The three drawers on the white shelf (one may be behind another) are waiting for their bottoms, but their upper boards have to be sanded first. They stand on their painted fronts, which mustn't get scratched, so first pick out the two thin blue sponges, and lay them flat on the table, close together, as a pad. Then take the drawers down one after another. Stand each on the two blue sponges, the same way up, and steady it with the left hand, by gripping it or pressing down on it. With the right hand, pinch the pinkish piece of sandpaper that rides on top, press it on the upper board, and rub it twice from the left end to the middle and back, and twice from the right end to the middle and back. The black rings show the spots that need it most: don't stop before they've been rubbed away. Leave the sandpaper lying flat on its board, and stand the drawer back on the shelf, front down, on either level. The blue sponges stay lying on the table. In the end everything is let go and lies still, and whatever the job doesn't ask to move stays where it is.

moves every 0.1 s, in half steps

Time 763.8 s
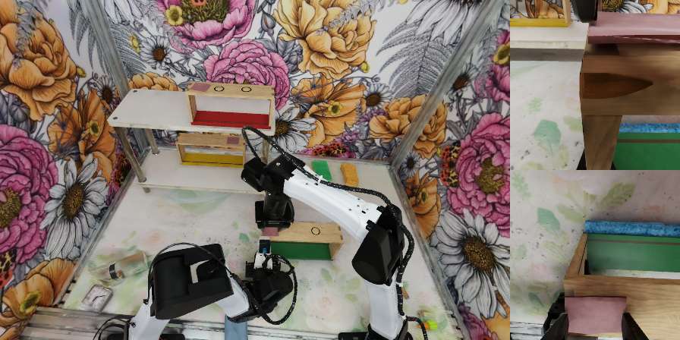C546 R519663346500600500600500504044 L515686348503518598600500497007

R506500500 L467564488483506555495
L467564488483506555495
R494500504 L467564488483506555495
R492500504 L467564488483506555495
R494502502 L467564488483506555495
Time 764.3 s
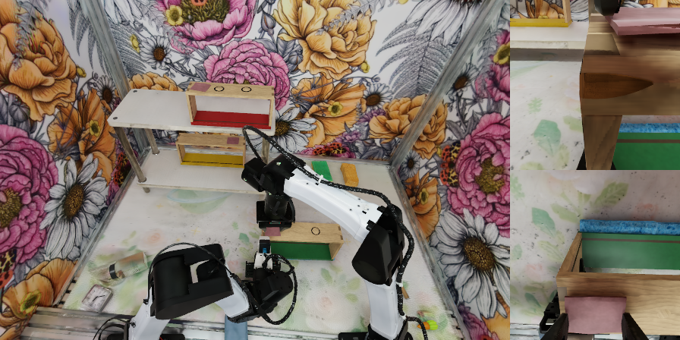C546 R520663346503600500600497503044 L515686348503518598600500497007

R494504502 L467564488483506555495
R496504502 L467564488483506555495
R496504502 L467564488483506555495
R496504502 L467564488483506555495
R496504500 L467564488483506555495
R496504500 L467564488483506555495
R496504500 L467564488483506555495
R496504502 L467564488483506555495
R496504500 L467564488483506555495
R498504500 L467564488483506555495
L467564488483506555495
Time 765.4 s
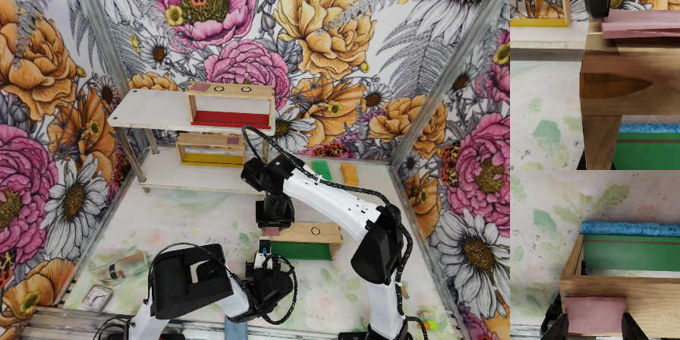C546 R520663347502600501600498503044 L515686348503518598600500497007

L467566488483506555495
L467564488483506555495
L467564488483506555495
L467564488483506555495
R534492498500498500490 L467564488483506555495
R566484501500494502490 L467564488483506555495
R618482500500492502490 L467564488483506555495
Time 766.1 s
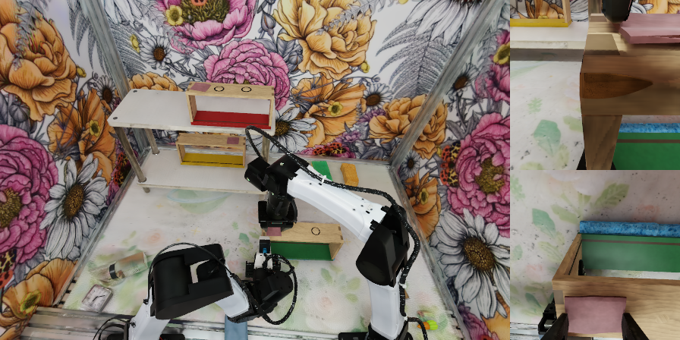C546 R524664346501600500600499503044 L515686348503518598600500497007

R662482500500492498490 L467566488483506555495
R676480499502494500490 L465566488483506555495
R674482497504492500490 L465566488483506555495
R642488499506492502490 L465566488483506555495
R618496498506492500490 L465566488483506555495
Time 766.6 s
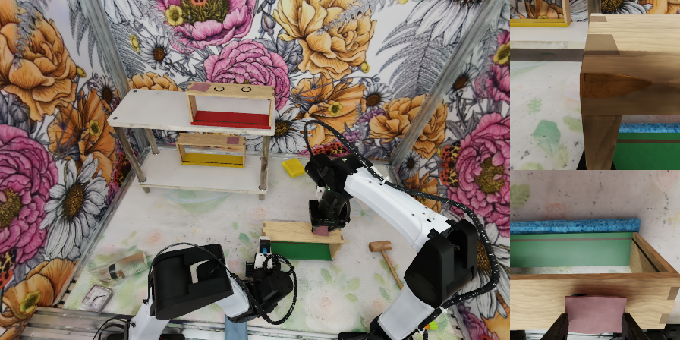C546 R558662346501600498600499497044 L515686348503518598600500497007

R566510497502492500490 L465566488483506555495
R530520494500492500490 L465566488483506555495
R496518494498492508490 L465566488483506555495
R480514495499494516490 L465566488483506555495
R456514498499496516490 L465566488483506555495
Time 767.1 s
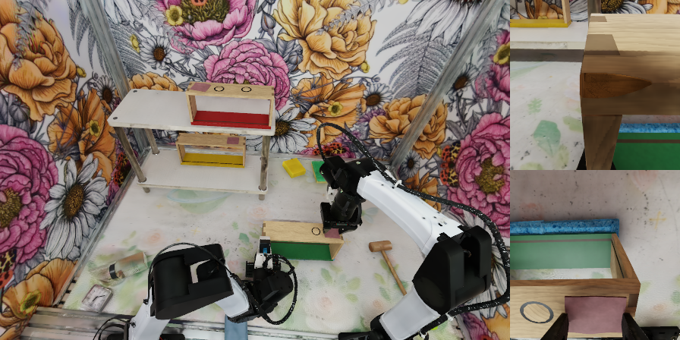C546 R565664346501600497600499497044 L515686348503518598600500497007

R432514497497496516490 L465566488483506555495
R412514498497498516490 L465566488483506555495
R390514500497494518490 L465566488483506555495
R382514500497494518490 L467566488483506555495
R382516500495496520490 L469564488483508555495
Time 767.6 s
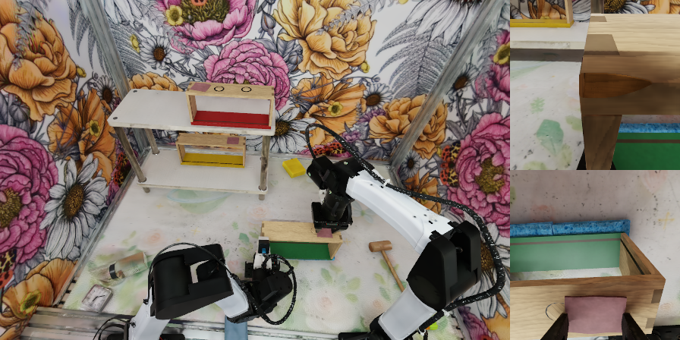C546 R558663346506600499600494496044 L514686348502518598600500498007

R370518499495496524490 L471564487481508555495
R360520499493494528490 L475564487481510555495
R370520499495496520490 L475566487481510555495
R378518502495496516490 L477564489481510555495
R446520493492496494490 L477564489481510555495
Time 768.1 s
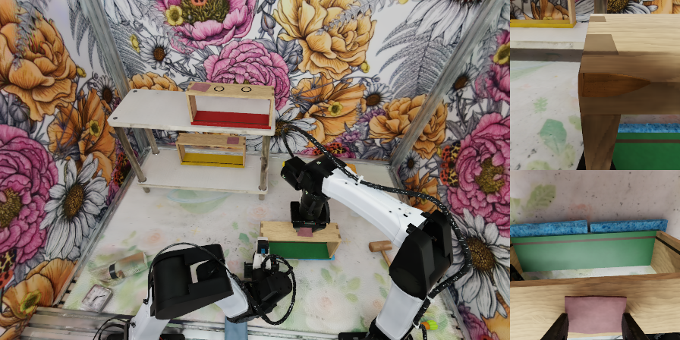C546 R544664347506600499600494497044 L513686348501518598600500499007

R515520481487496475490 L477564489481510555495
R549520479487496479490 L479564487481512555495
R565522481487494483490 L479564487481512555495
R583522480487494485490 L479564489481510555495
R599520477485494483490 L477566487481510553495
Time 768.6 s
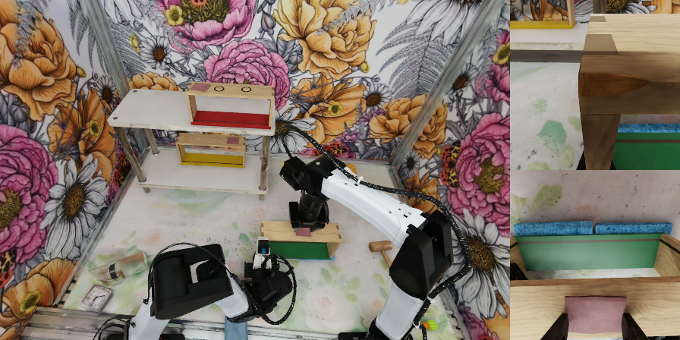C546 R544664347503600500600497500044 L514686348501517598600501499007

R615518476485496477490 L477566487481510553495
R625518474485498473490 L473568487481510551495
R633518475486498471490 L469568486481508551495
R641518475486498467490 L465568486481506551495
R631516473487498473490 L465568486483506553495
